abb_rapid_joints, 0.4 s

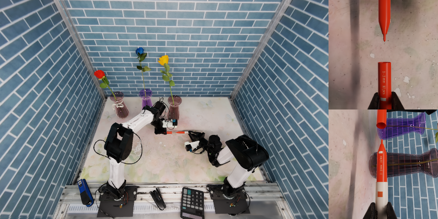R joints 20 100 14 74 -20 -86, 332 -127 89, 75 63 -19, 24 1 97, 14. L joints -29 114 91 -55 22 57, 338 43 93, -2 -42 -91, -100 0 3, 14. Camera -125 65 888, 64 -2 -77, -1 -100 1
T_ROB_R: MoveAbsJ [19.7,100.1,14.4,74.4,-19.7,-85.5], vmax, fine, tool0;
T_ROB_R: g_MoveTo 14.2;
T_ROB_L: MoveAbsJ [-29.4,113.6,90.8,-55.2,22.3,57.4], vmax, fine, tool0;
T_ROB_L: g_MoveTo 14.4;

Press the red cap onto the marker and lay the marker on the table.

T_ROB_R: MoveAbsJ [20.8,101.0,15.0,74.9,-19.0,-85.3], vmax, fine, tool0;
T_ROB_R: g_MoveTo 0.0;
T_ROB_L: MoveAbsJ [-29.3,113.3,90.5,-54.8,22.5,57.4], vmax, fine, tool0;
T_ROB_L: g_MoveTo 0.0;
